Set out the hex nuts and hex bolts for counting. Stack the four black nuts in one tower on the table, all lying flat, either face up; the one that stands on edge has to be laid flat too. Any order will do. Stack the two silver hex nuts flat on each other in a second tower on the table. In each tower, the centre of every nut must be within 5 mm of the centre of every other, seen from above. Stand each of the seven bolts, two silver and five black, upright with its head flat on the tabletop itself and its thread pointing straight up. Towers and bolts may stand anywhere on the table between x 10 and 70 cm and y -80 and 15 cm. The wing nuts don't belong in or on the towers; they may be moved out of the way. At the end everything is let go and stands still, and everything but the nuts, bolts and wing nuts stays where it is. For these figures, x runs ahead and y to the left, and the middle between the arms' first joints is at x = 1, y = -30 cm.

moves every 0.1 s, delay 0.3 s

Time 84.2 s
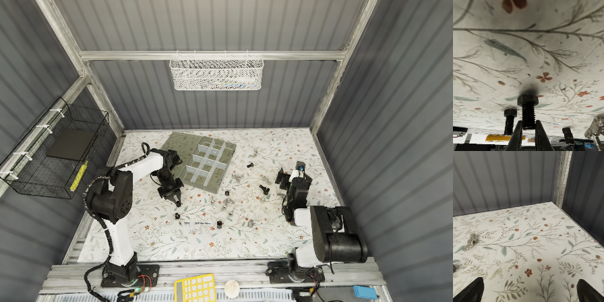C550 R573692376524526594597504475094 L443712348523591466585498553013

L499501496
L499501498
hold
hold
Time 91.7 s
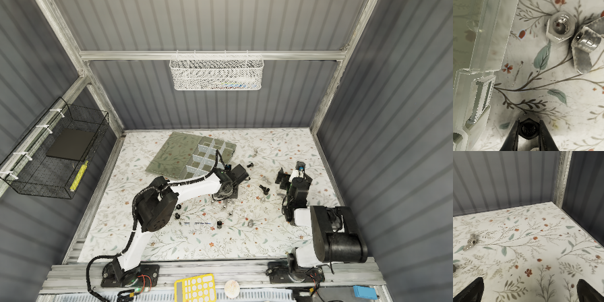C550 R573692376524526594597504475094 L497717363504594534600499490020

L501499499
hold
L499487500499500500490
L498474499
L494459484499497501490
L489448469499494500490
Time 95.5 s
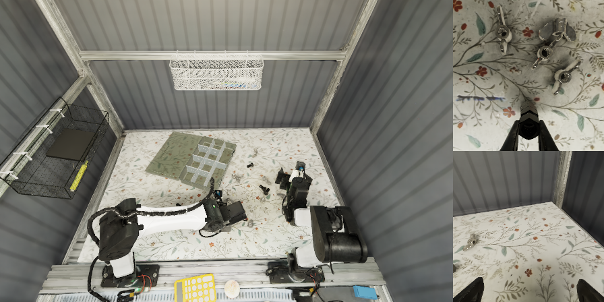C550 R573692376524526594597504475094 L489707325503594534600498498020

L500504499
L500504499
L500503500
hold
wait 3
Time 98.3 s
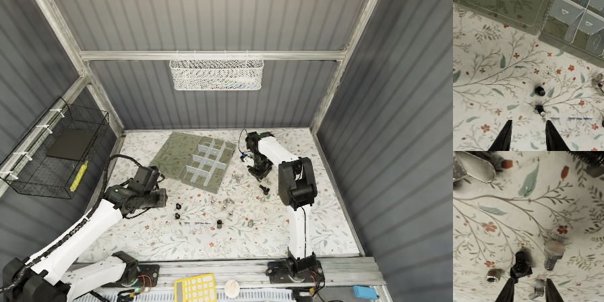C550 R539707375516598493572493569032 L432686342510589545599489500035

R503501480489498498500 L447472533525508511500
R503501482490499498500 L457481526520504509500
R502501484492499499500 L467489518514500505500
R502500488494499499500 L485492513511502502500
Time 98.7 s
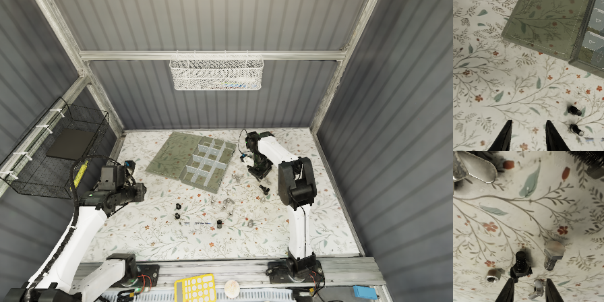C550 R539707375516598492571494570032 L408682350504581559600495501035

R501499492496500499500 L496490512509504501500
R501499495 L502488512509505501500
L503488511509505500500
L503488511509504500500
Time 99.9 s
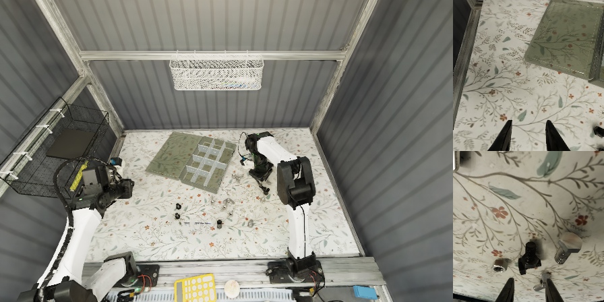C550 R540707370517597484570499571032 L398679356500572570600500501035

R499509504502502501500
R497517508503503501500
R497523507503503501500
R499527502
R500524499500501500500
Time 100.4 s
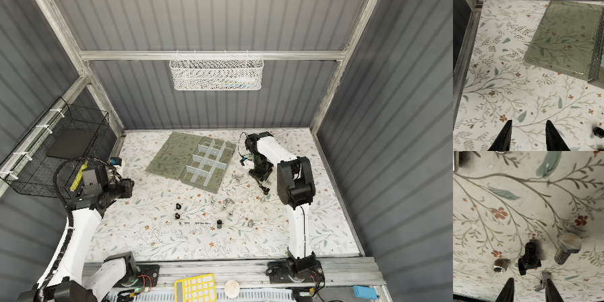C550 R539708371517597484571499571032 L398679356500571570600500500035

R500519499
R500515499500500500500
R501513497
R501510497
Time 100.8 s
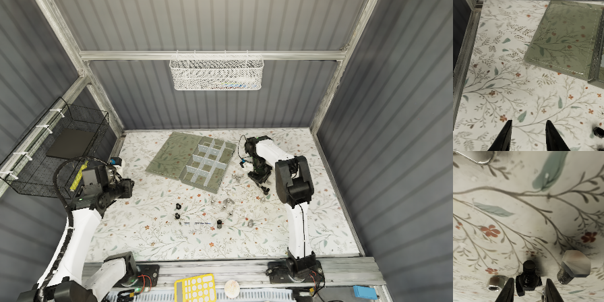C550 R539714371517597485572498569032 L398679356500571570600500500035

R501508497
R501506498
R501505497
R501505497
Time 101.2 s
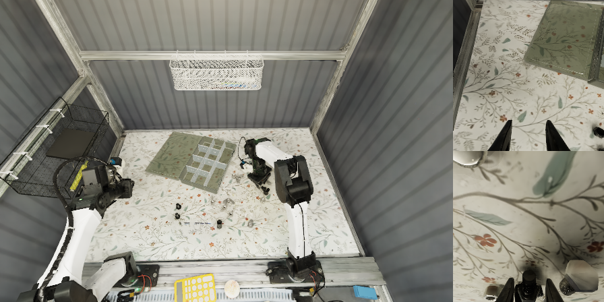C550 R539716371517597485572498569032 L398679356500571570600500500035

R501505497
R501503498
hold
hold
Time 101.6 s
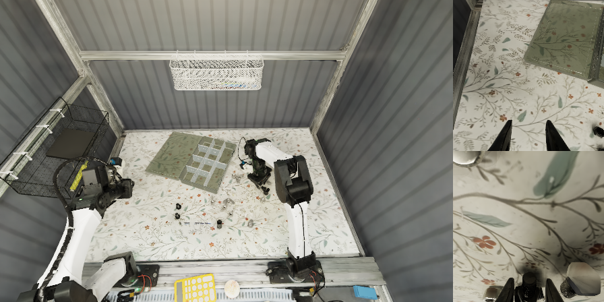C550 R539717371517597485572498569032 L398679356500572570600500500035

hold
hold
hold
R500499500499500500469
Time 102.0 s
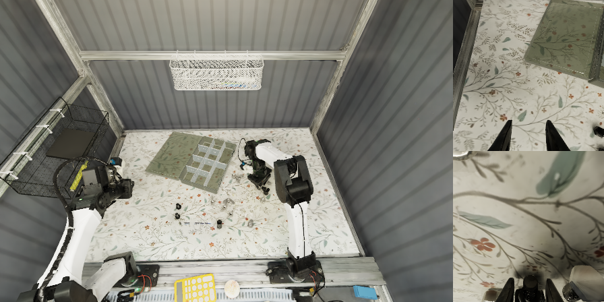C550 R539718371517597484572499569032 L398679355500572570600500501035

R500499500499500500469
R500499500499500500488
R500499500499500500488
R500499500499500500488
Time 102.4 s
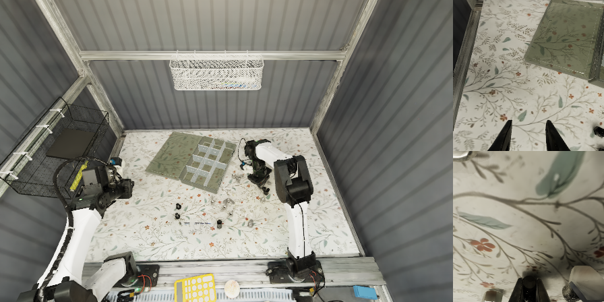C550 R539718371517597484572499569013 L398679355500572570600500501035

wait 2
R500486499
R501474498
R500452509508505505490
R500435518516510511490
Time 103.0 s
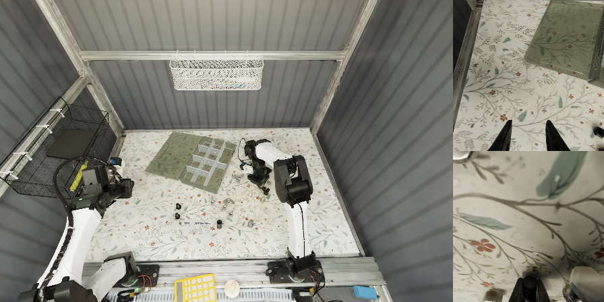C550 R539718371517597484572499569013 L398679356500572570600500501035

R504427539533516520490
R511424558547521527490
R518435564553521529490
R519447566555519528490
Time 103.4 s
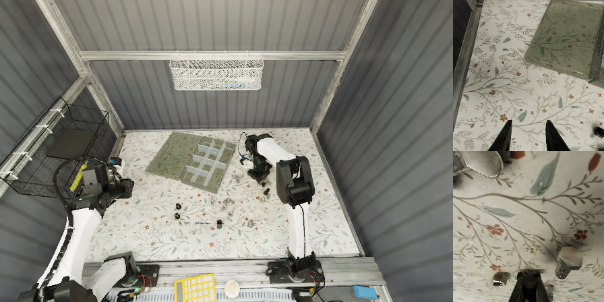C550 R538708374511599489575499567013 L398679356500572570600500501035

R517456562554516526490
R517455561555514525490
R518449558556511523490
R519441556558510520490
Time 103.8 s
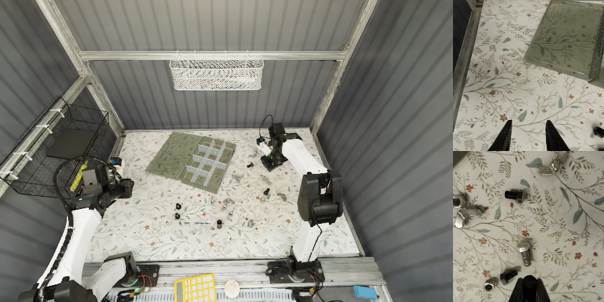C550 R546693383493596525587494548013 L398679356500572570600500501035

R519439551557507517490
R518438546557506515490
R518439541556504512490
R518440536555503510490
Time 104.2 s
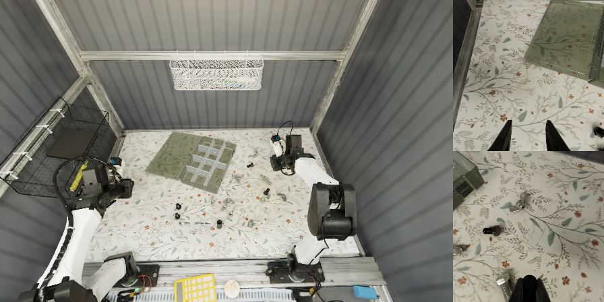C550 R555693393482575563595497530013 L398679356500572570600500501035

R517448532553502507490
R517459526550501506490
R516476520544501504490
R515485515541501502490
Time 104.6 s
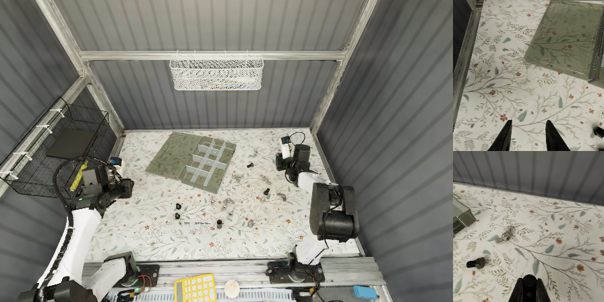C550 R561691400480547586597499523013 L398679356500572570600500501035

R511501510529501501490
R507513505518501501490
R504507502512500501490
R503500502510500500490
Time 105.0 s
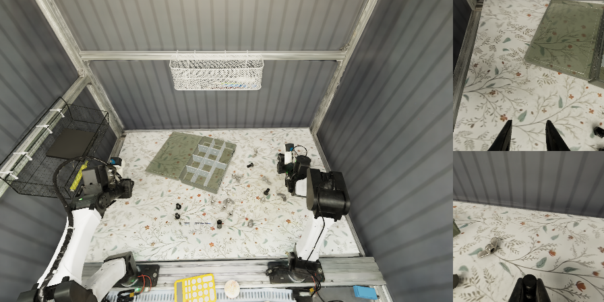C550 R565702405481529594598499520013 L398679356500572570600500501035

R503493502510501500490
R503498501507501500490
R504498501505501500490
R504498500503501501490
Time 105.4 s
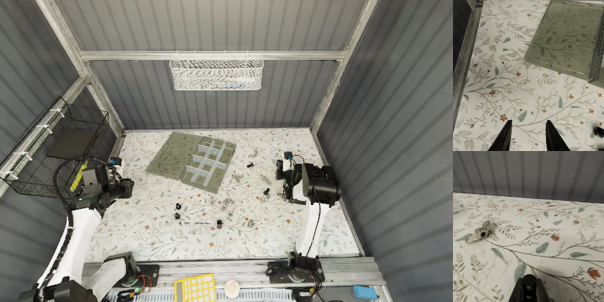C550 R566713405480527594598500521013 L398679356500572570600500501035

R504498500502502501490
R504498499
R504498499
R504498499
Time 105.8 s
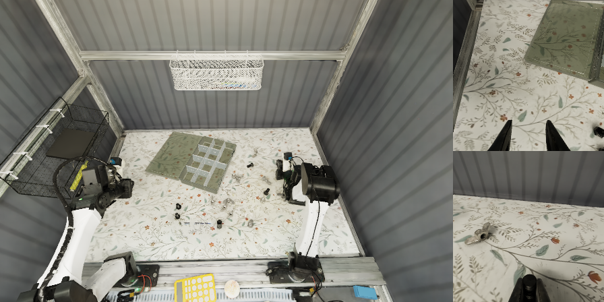C550 R566713406480524595598500521013 L398679356500572570600500501035

R503498499
R503498499
R503498499
R502498499
R502498499
R502498499
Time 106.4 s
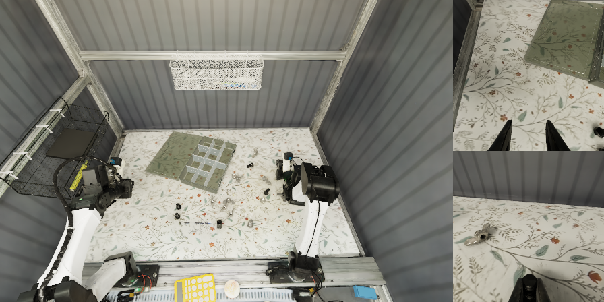C550 R566713406480523595598500521013 L398679356500572570600500501035

R501498500
R501498501
R500498501
R501498501
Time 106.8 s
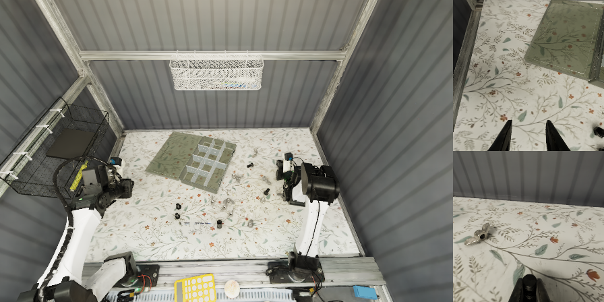C550 R566713405480522595598501520014 L398679356500572570600500501035

R500498501
R500498501
R500498501
hold
R500498501501500499518
R500498501501500499518
R500498501501499500515
R499498500
R498498500
R497498500
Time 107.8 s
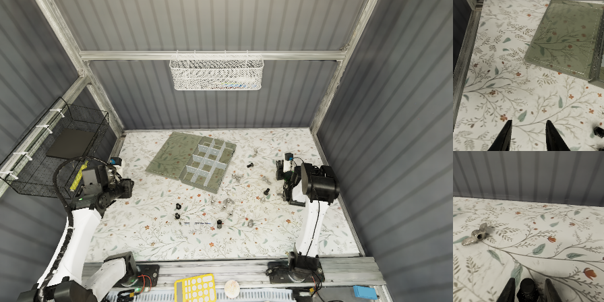C550 R567713405482523596598500518030 L398679356500572570600500501035

R496498500
R497498500
R498487500499499500500
R498477499498499500500
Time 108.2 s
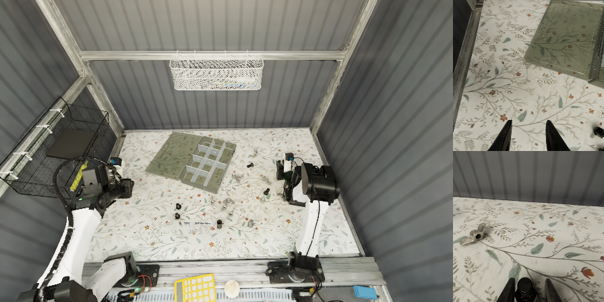C550 R567713405482523596598500518030 L398679356500572570600500501035

R494494479475503509500
R489512459455506518500
R485518446446509522500
R485524441444511522500
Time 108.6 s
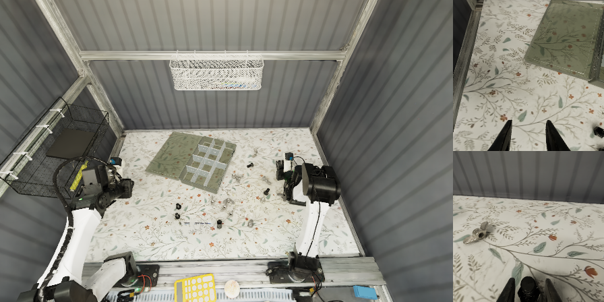C550 R567712405481526595598502519030 L398679356500572570600500501035

R483522439445513519500
R482513440447514516500
R483504439448516513500
R484499437448517510500
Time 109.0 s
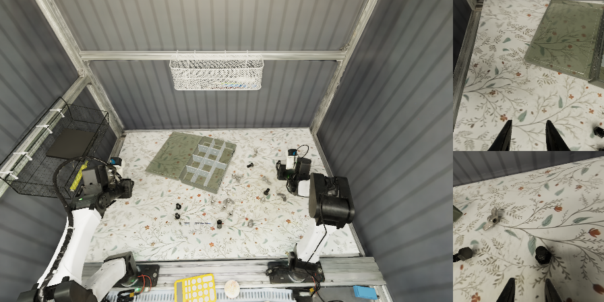C550 R564710393478557579596526508030 L398679356500572570600500501035

R485496434446519507500
R486494430445520504500
R486492430444521499500
R487495428441521496500
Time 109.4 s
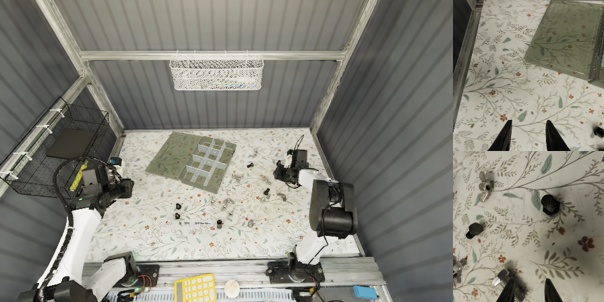C550 R558709382477583551591537481030 L398679356500572570600500501035

R487499432442521492500
R488497435444520489500
R488503463463513490500
R488508488480506492500
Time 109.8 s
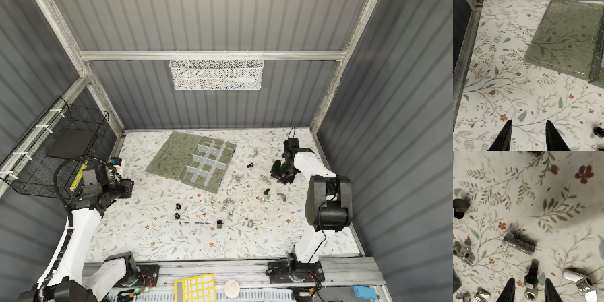C550 R553705371479597514584525452030 L398679356500572570600500501035

R494506494490502494500
R499501492493501495500
R502496489494501496500
R503495489494500496500
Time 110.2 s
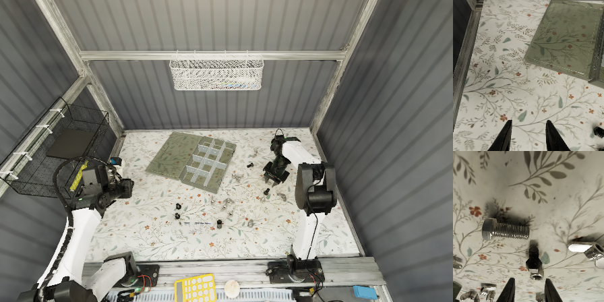C550 R547707367483598488579506438030 L398679356500572570600500501035

R502495488494500497500
R502496487494500497500
R502497486494499497500
R501498488495499498500
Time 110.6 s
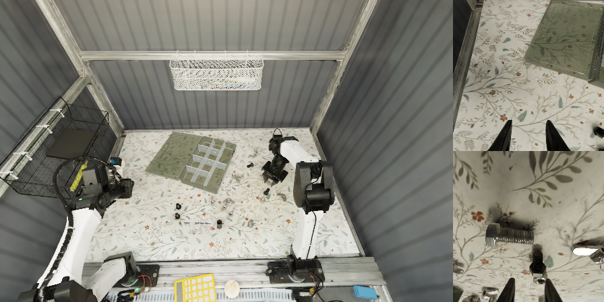C550 R547708369485598487578504438030 L398679356500572570600500501035

R501498492496499499500
R501499495
R500499498
hold
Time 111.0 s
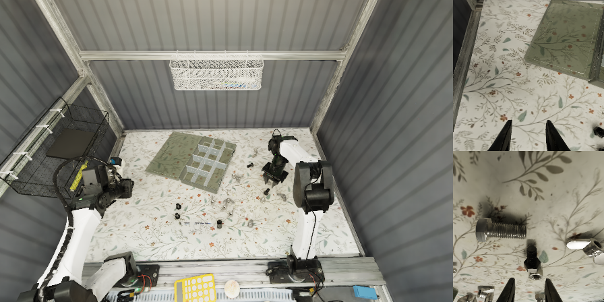C550 R547708366487598483578500438030 L398679356500572570600500501035

hold
hold
hold
R499509504502498501500
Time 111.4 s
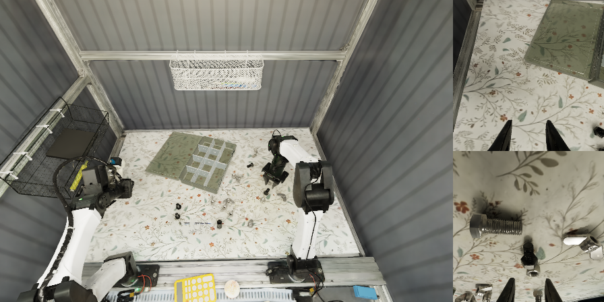C550 R547707365487597481578498438030 L398679356500572570600500501035

R498517508503497501500
R499523507503497501500
R499527504
R499524501501498500500
R499519502
R499515501500499500500
R500513499
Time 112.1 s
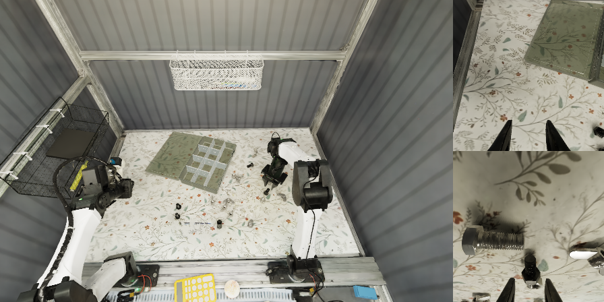C550 R547712366487597482579499439030 L398679356500572570600500501035

R500511498
R500508498
R500506499
R500505499
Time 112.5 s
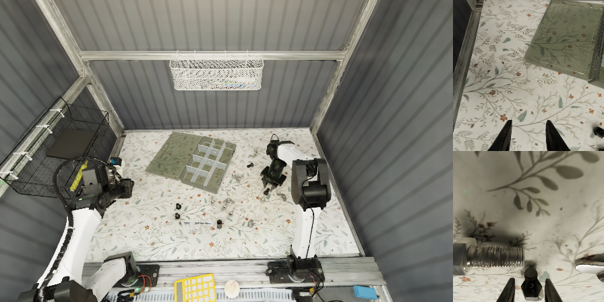C550 R547716366487597481579498439030 L398679356500572570600500501035

R500505499
R500505499
R500504499
R500502500
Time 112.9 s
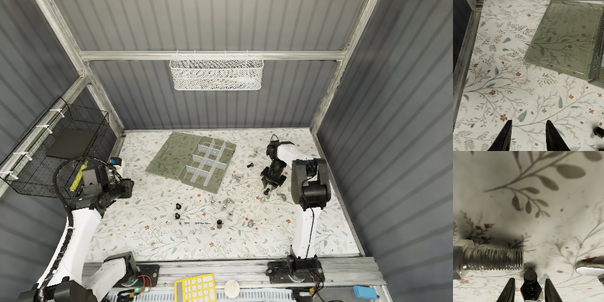C550 R547716366487597481579498439030 L398679356500572570600500501036

hold
hold
hold
hold
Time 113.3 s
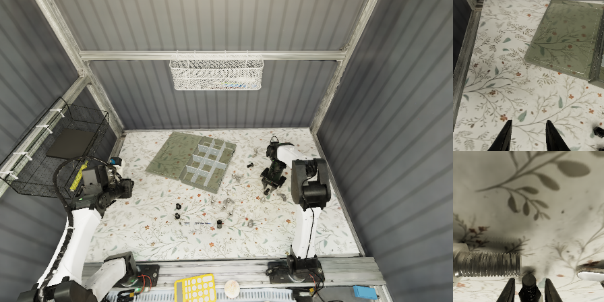C550 R547718365487597481579498439030 L398679356500572570600500501036

hold
R500500500500500500470
R500500500500500500470
R500500500500500500488
R500500500500500500488
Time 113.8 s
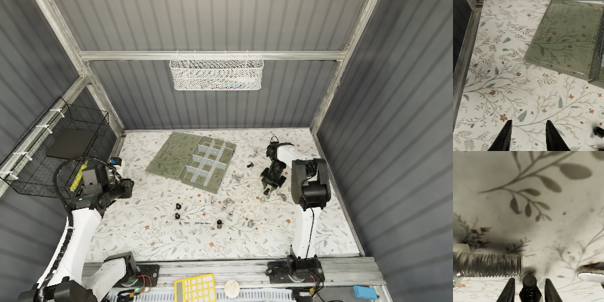C550 R547718365487597481580499440021 L398679356500572570600500501036

R500500500500500500488
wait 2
R500488499
R500475498499500500490
R501452508508495504490
R502430521519491507490
R508423541539483509490
R513424556554478509490
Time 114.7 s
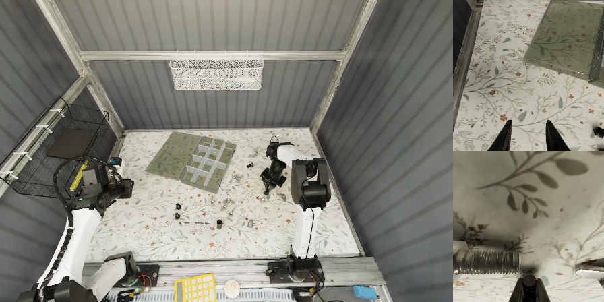C550 R547717365488597480580498440013 L398679356500572570600500501036

R519438560561477505490
R521452561563478501490
R519460559562479496490
R518457559563480493490
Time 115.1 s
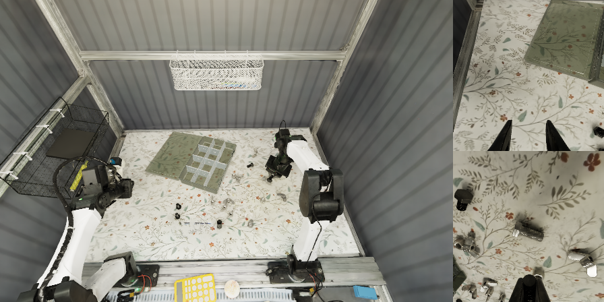C550 R549699373484598506587517453013 L398679356500572570600500501036

R518451556564481489490
R518445553564483486490
R518444549562485483490
R517443545561487482490
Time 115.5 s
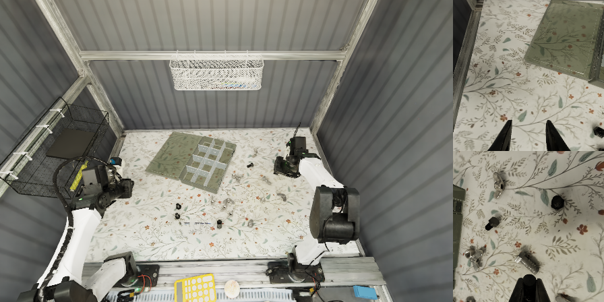C550 R557696382480584550594531485013 L398679356500572570600500501036

R516446540558489481490
R516450535556491480490
R514465530548494482490
R512475525543496485490
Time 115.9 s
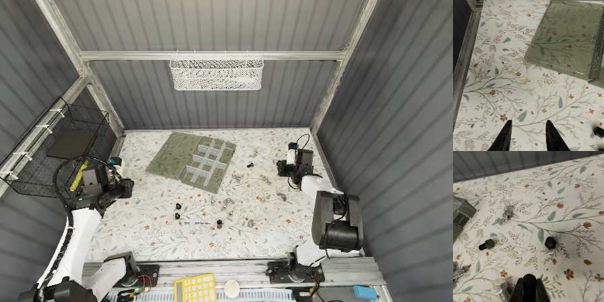C550 R562696389481560578598519509013 L398679356500572570600500501036

R509491518530497490490
R507503512519498495490
R505504508512498498490
R504505506507499500490
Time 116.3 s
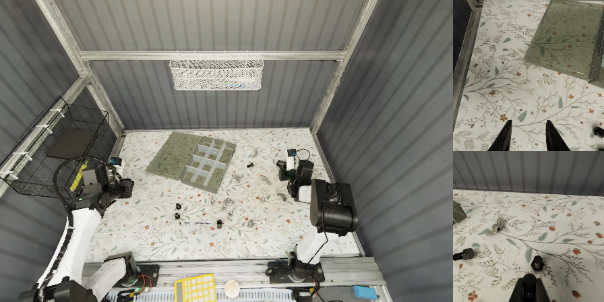C550 R566703394483540590598502517013 L398679356500572570600500501036

R503499506507499500490
R503498505506499500490
R503498504505499500490
R503498503503499500490
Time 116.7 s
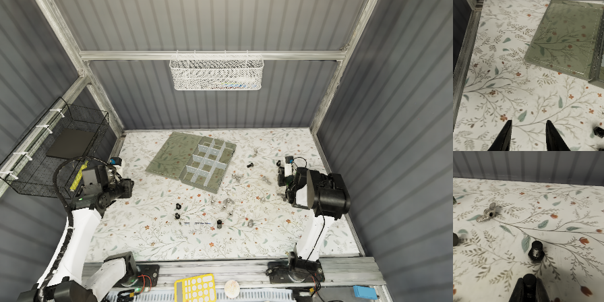C550 R566712394483539590598501518013 L398679356500572570600500501036

R503498502
R503498502
R503498502
R503498502
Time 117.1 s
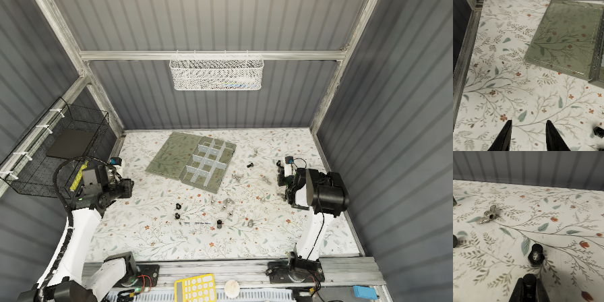C550 R566712394483537591598499519013 L398679356500572570600500501036

R503498502
R503498502
R503498502
R502498502
R502498502
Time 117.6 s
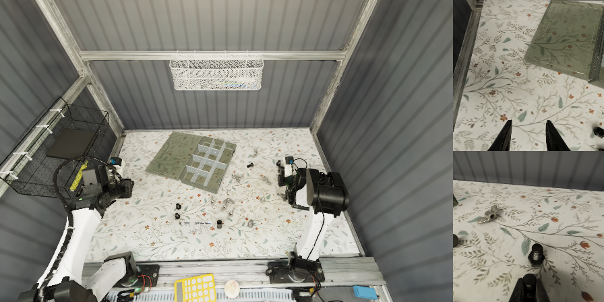C550 R566712394481536591598500520013 L398679356500572570600500501036

R502498502
R502498502
R502498501
R501498501
hold
R500498501
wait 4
R500499500501500500520
R500499500501500500519
R499499500501500501516
R499498500
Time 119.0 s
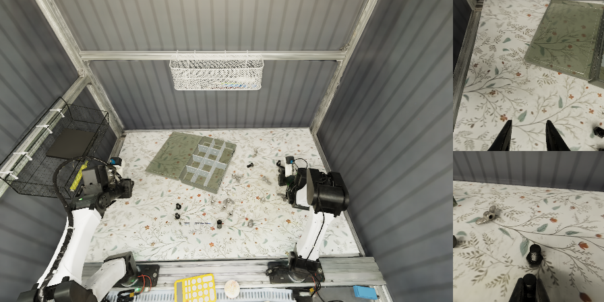C550 R567712395482536592598500520014 L398679356500572570600500501036

R499498500
R499497500
R499497500
R499497500
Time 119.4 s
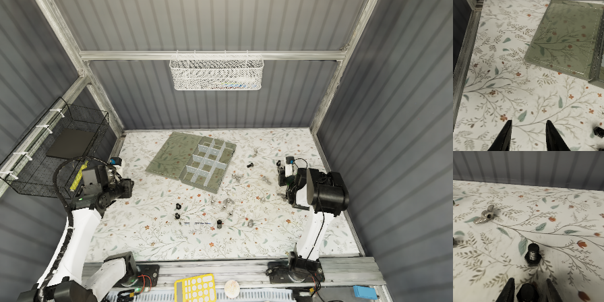C550 R567713395483536592598500519031 L398679356500572570600500501036

R498489498499499500500
R498481496496499501500
R488482477483492500500
R479485460472485499500
R469494444470473495500
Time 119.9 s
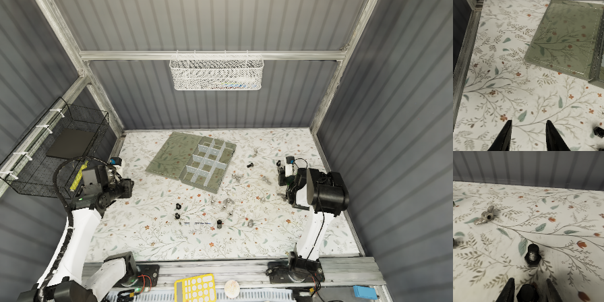C550 R567712395483536591598500519031 L398679356500572570600500501036

R462506432470464491500
R459519428475458492500
R457521430481455495500
R471514457492468497500
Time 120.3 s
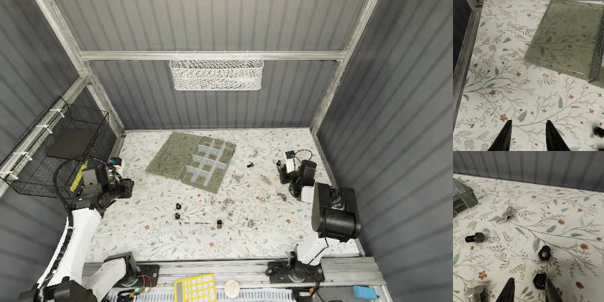C550 R563702388473549583595500531031 L398679356500572570600500501036

R485505482500481498500
R492499495503490499500
R495499497502494500500
R496498497501495501500
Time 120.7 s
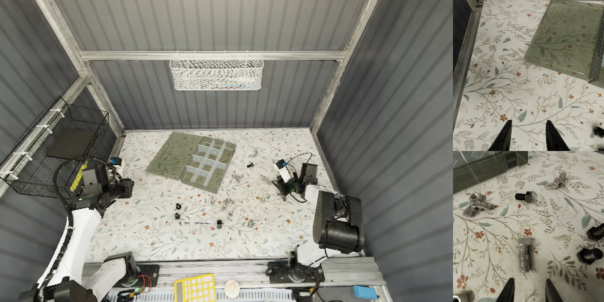C550 R554707373453564561580501560031 L398679356500572570600500501036

R496498497501496502500
R496498497500496502500
R495499496500496502500
R496499496499497501500
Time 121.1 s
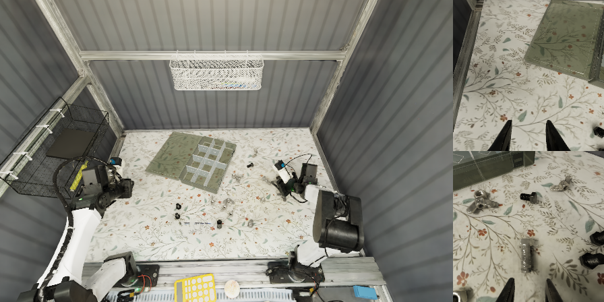C550 R554707373452563561578498563031 L398679356500572570600500501036

R497500497
R498500497
hold
hold
